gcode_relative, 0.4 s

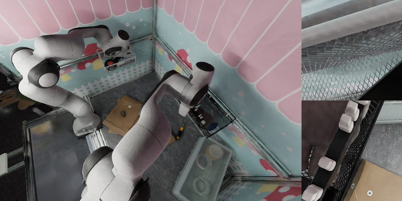R 589 -109 439, -2 -9 -100, -92 -39 6, 78. L 406 538 365, -16 46 -87, 95 -18 -27, 75. Camera 232 -302 1087, 25 44 -86, 87 -49 0

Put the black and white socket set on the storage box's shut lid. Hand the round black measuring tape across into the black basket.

T1 G91 G1 X-13.7 Y3.9 Z-2.7 A6.6 B-2.5 C-7.9 S77.6
T2 G91 G1 X10.9 Y2.4 Z9.0 A-0.3 B-6.4 C-6.7 S65.1
